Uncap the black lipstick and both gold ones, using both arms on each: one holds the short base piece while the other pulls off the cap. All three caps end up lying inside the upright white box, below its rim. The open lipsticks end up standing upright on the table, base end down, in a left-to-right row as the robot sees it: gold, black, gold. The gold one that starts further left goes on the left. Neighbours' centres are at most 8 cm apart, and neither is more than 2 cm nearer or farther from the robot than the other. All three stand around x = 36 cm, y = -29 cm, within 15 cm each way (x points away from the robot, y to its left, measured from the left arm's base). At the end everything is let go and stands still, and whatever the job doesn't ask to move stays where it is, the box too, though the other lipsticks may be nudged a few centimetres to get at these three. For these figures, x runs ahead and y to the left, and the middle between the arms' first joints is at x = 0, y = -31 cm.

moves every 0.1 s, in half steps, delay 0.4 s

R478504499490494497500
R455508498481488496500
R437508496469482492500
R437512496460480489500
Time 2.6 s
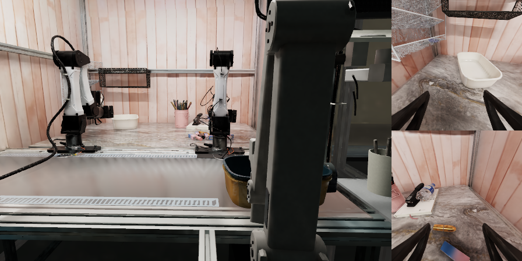C510 R541536584527517595596502472095 L367534596484515598598494517095

R443522497452480488500
R445532495446480485500
R444542489442478485460
R444540485441476483460
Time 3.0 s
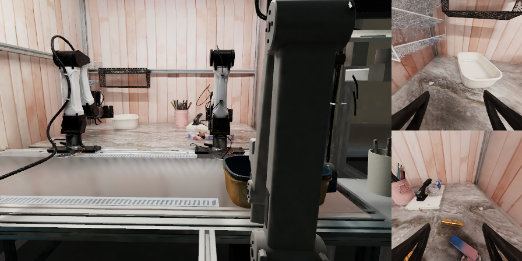C510 R533536583519523595598499481095 L367534596484515598598494517095

R448532485443476483460
R450524484446474485477
R454520484448474486485
R460524483446472487500
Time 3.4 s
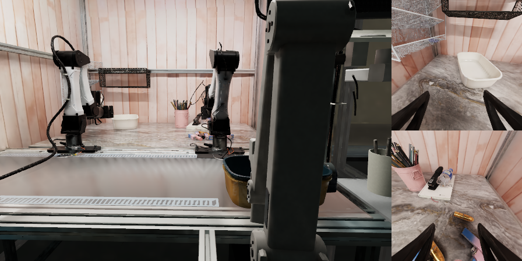C510 R523537584509542590599491494066 L367534596484515598598494517095

R463532481444472487500
R467534480444470487500
R471532478446470487500
R475528479448468486500
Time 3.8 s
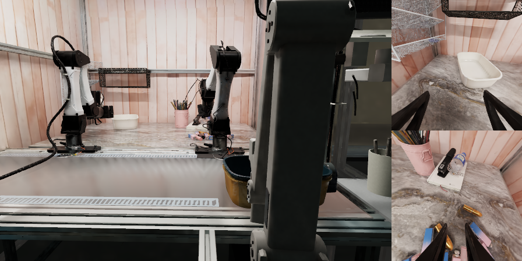C510 R516538584502562579598485509033 L367534596484515598598494517095

R479524478448468486500
R483522478448468488500
R487520477448468488500
R491520475446468489500
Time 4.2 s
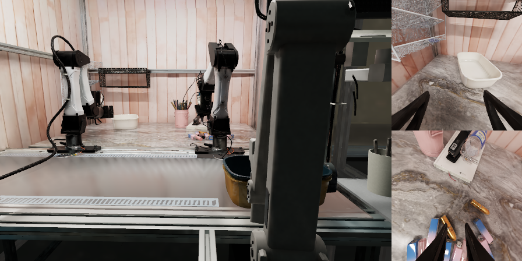C510 R512542583498580561595483525033 L367534596484515598598494517095

R492520473446468489500
R494518470446468489500
R498518468444468491500
R500516468444468491500
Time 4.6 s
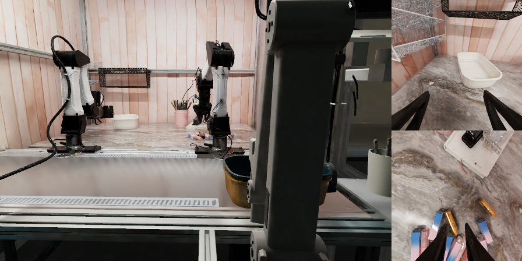C510 R509545583496591540590485542033 L367534596484515598598494517095

R502516467451472492500
R504516465457476491500
R504510465467484494500
R502502469477490497500
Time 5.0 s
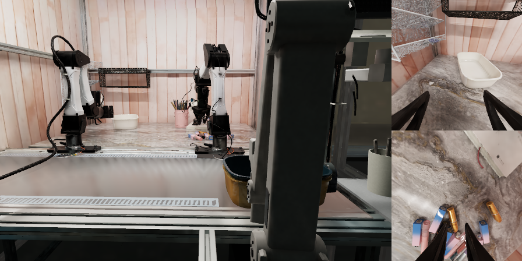C510 R508547584497598518582492557033 L367534596484515598598494517095

R503498475484494500500
R502496482488496500500
R500496486490496501500
R498496488492498501500
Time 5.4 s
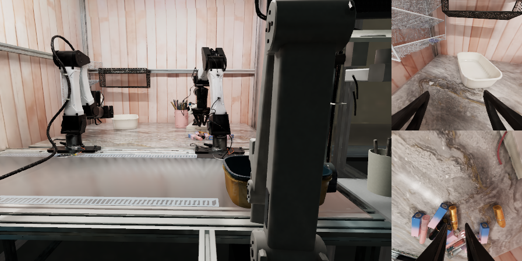C510 R508550583500600503576498565033 L367534596484515598598494517095

R499498490492498501500
R499500492494500501500
R499502494
hold
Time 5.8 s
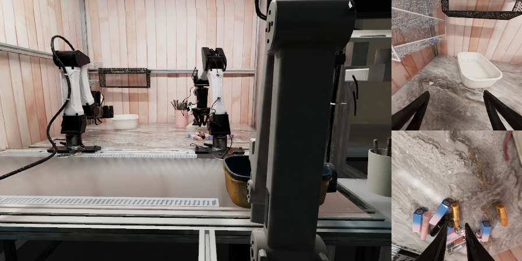C510 R508550581500600499575500566033 L367534596484515598598494517095

hold
hold
hold
R504518501500496500500
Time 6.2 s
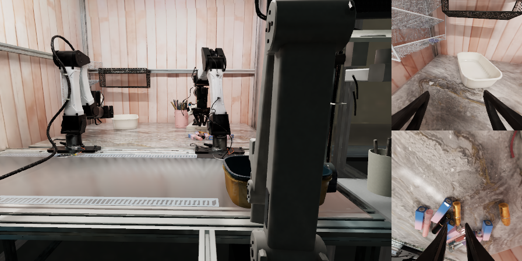C510 R508549580500600497574502567033 L367534596484515598598494517095

R506536501500494500500
R506548503500492500500
R506554501500490500500
R504546503502490500500
R502538504504492499500
R501532504504494499500
R501530504
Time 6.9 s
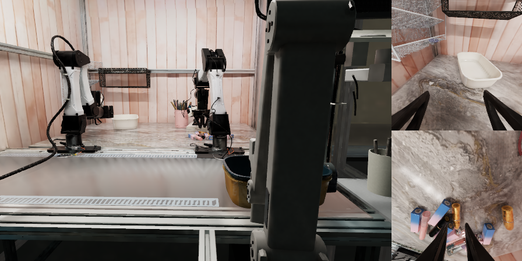C510 R509553580500600496573503568033 L367534596484515598598494517095

R500530502
R502530500
R502528498
R502528498
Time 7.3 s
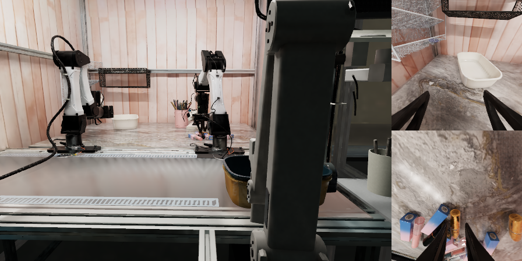C510 R509558580500600496571503571033 L367534596484515598598494517095

R502522500
R502518498
R502514498
R501512496
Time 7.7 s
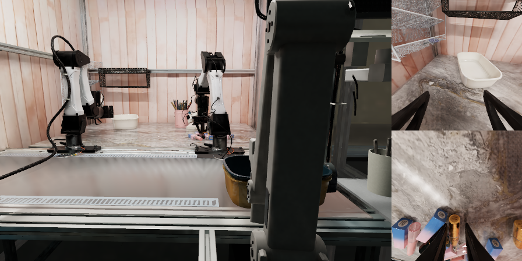C510 R509561580500600496570503571033 L367534596484515598598494517095

R501512496
R503512494
R503510494
R503510494
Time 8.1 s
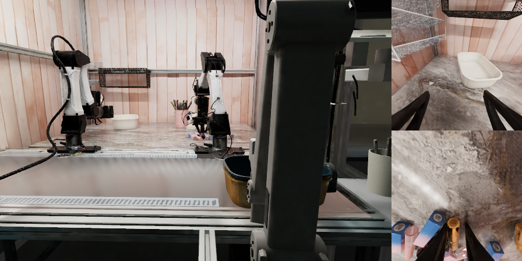C510 R509562581500600497570502571033 L367534596484515598598494517095

R503510494498500498467 L512498498499510510460
R503510494498500498467 L524496495501522520460
R501492492498500500482 L539494493502532530464
R501474492496500501482 L549486490502538534485
R499444492495502505482 L555476491509540535492
R497416494491506511490 L561468490513542537500
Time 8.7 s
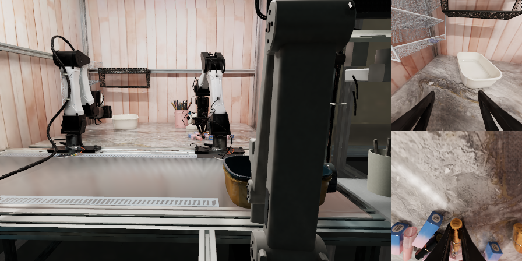C510 R509562581500600498570502571019 L368534595485515598599496516066

R482394504492508519490 L561476490511540535500
R470384506493510523490 L559476488512538533500
R465396496491510521490 L551474489512532529500
R450412488487512524490 L557478489512534531500
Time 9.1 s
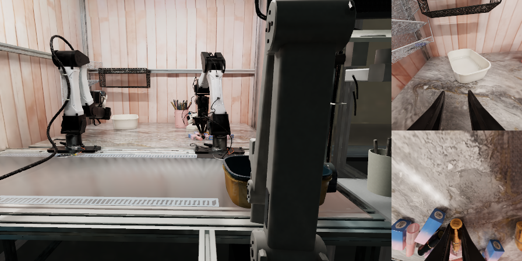C510 R509560580499600495570504571019 L374534594499515599600509499041

R435424484483514526490 L563478486514536532500
R420440488481516529490 L569482485514540534500
R406456490480516531490 L570482483516542534500
R398468489478516531490 L570480481518542534500
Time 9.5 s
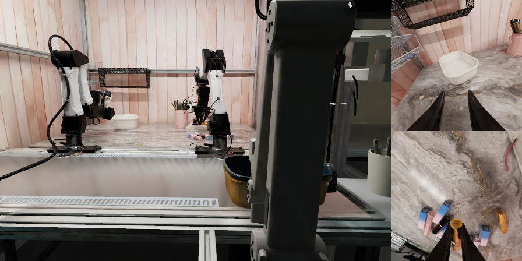C510 R506546584490599494572512568019 L381532593513513598596523484041

R396470491478518531490 L570480481520542534500
R397466495480518533490 L570478479522542533500
R397464499482520533490 L570476479524542533500
R397462499482520533490 L570474479528544533500
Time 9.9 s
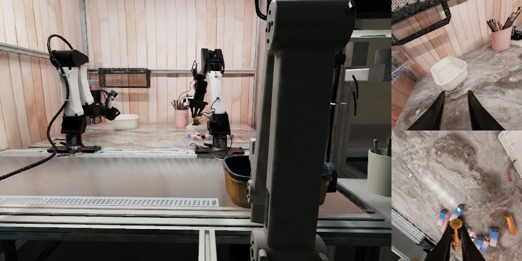C510 R498539584479597490574523564019 L388531591526512596589536471041

R397462501482520533490 L568474479530544532500
R395462501482518535490 L564472480532542530500
R395462501482518535490 L562472480534542528500
R394462504484518534490 L558476480534542526500
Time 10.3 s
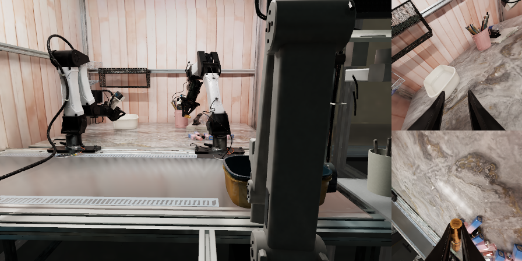C510 R482537584463591482573540555019 L398531588545511589573553457041

R392462508486518536490 L554476481536544526500
R390462510486518536490 L548476482538544525500
R391462512489518538490 L544476480539544523500
R395462511489518538490 L538478481541544521500
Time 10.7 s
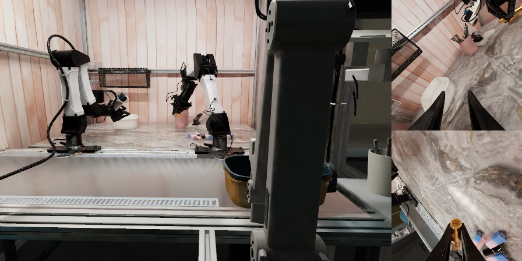C510 R470535585452585478572553546019 L406530585558509581558565451041

R399462511489518538490 L534480482541544521500
R410466507487518538490 L528478484543542519500
R418474504484516536490 L524478485542542517500
R430474503484516536490 L522482483542542515500
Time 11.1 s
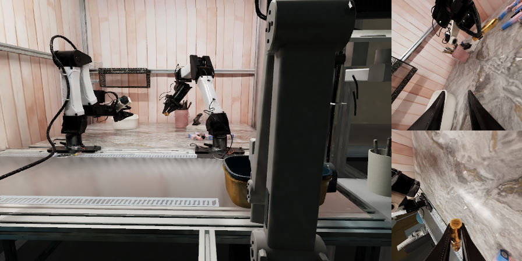C510 R454533584437574476566567534019 L413530581574507567537578450041

R436466506489516538490 L518486484542542515500
R444460505491516539490 L516486484544542513500
R448448507493514541490 L514488484544542513500
R453430508500514544490 L512490482544542511500
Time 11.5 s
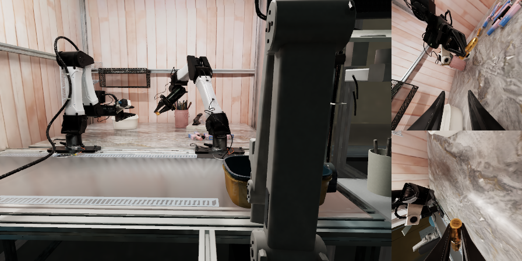C510 R443533585426563477559577523019 L417529579585504553521588458041

R455418510504514546490 L512490482543540509500
R457414510504514548490 L510492483543540507500
R457414512504512548490 L510494483543540507500
R457416512507508541490 L508494481533530504500
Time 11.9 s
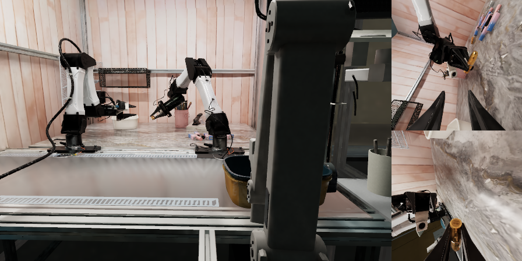C510 R439539584419554477553584508019 L419528578592502539511595470041

R459418511510504533490 L508496481523520503500
R465416509515500526490 L504498485512512500500
R474422505517498520490 L503500492506508501500
R482432502514498516490 L501502496
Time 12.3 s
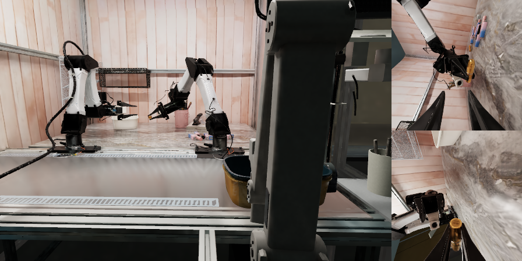C510 R435539584409538483540592496019 L421528576598499519503599490041

R488436500514498514490
R488438498514498512490
R489440495514496512490
R490444497514496512490
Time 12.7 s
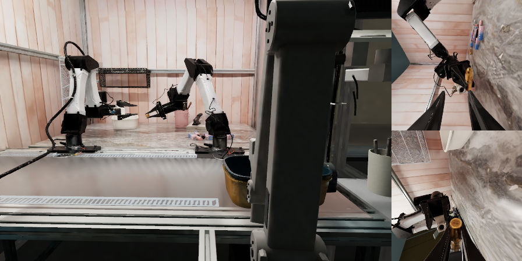C510 R432536585406532485533594495019 L422527574599498514502600497041

R492460499511496509490
R496484501504498503490
hold
R500504502
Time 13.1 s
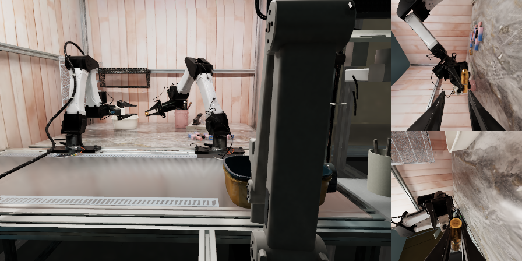C510 R431532585405529486530595498019 L422527574599498513502600498041

R501504504
R500504502
R500504502
R500504502
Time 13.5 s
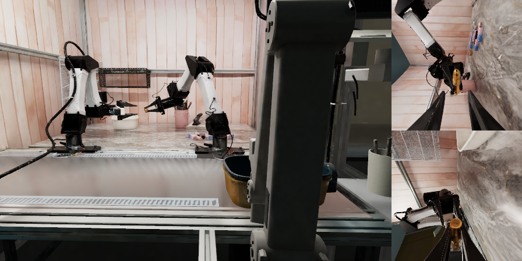C510 R430528585405527486527596501019 L422527574599499512502600497041

R501504504
R499504504
R500506502
R500508502
R500510500
R500508500
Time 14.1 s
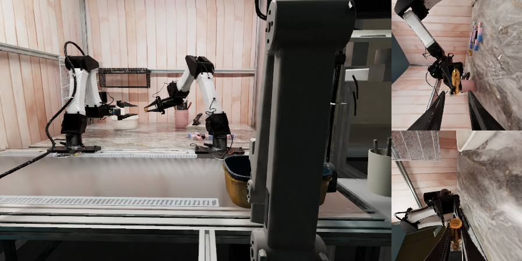C510 R430527585405527486527596501019 L422527574599499512502600497041

R500508500
R500508500
R500508500
R500508500
R500508500 L514498502
R500508500 L531496506
R500506500 L537496509
L539498509
L530502512
L526504513498494500500
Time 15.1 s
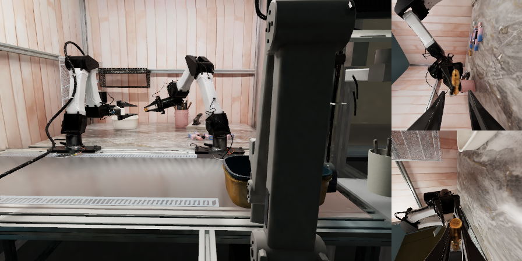C510 R430527585405527486527596501019 L422527574599499511502600497041

L522504511498494500500
L519502510
L517502508
L517500508
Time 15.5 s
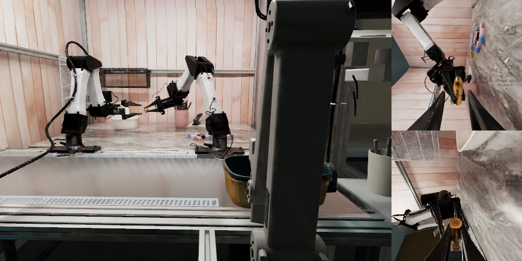C510 R430528585405527485527596501019 L428527574600499510502600498041

L519502508
L519502508
L513502506
L507502507
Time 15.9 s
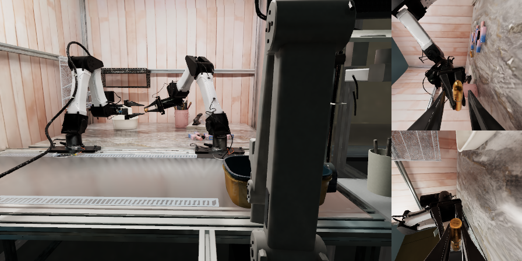C510 R430528585405527485527596501019 L431527575599499511502600498041

L503502506
L502502504
L502502504
L502502502
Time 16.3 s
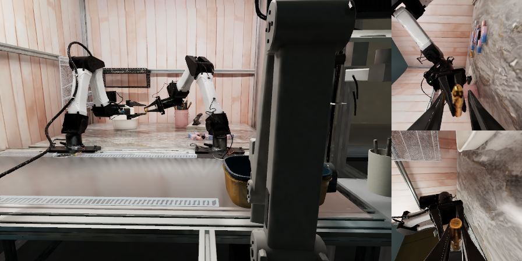C510 R430528585405527485527596501019 L433527576599499511502600497041

L502500502
hold
L502500500500500500460
L500500500500500500460
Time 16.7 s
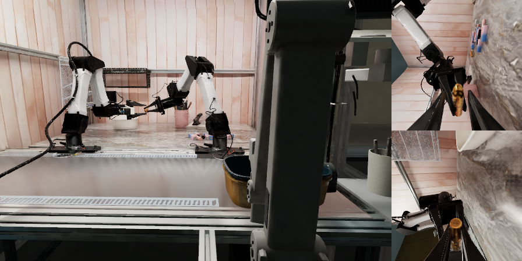C510 R430528585405527485527596501019 L433527576599499512501600497041

L500496500502500500482
L500494500504500499482
L500494500504500499482
L500494500
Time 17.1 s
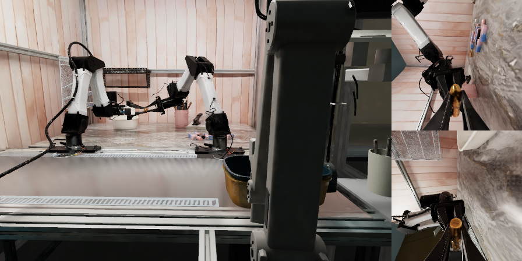C510 R430528585405526485526596501019 L434528576599499512501600496019

R500502502500502500520 L500494500
R500502500500502500520 L500496500
R500502500500502500518 L500496500
R500496500 L500496500
R500492502 L500496500
R500492502
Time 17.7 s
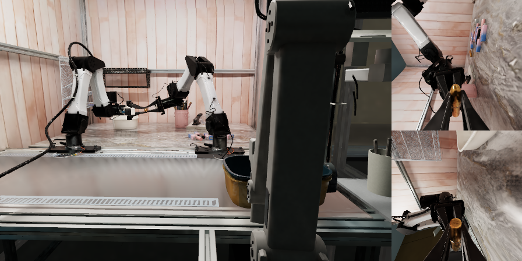C510 R430528585405527486527596501028 L434528576599500512501600496019

R525488503
R547482504
R550494483498498500500
R546504464
